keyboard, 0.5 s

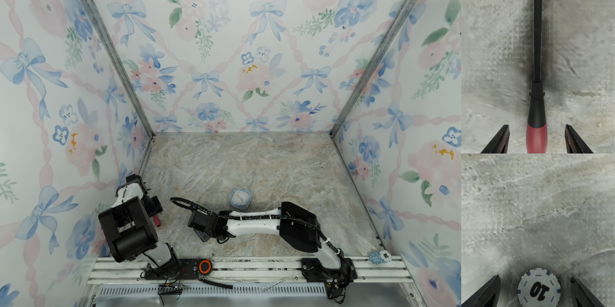R -117 854 285, -35 87 35, 69 -1 72, 61. L -351 844 328, 0 100 0, 83 0 56, 52. Camera 875, 0 77 63, 100 0 0

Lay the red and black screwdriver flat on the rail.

R> x5 L> w1 x5
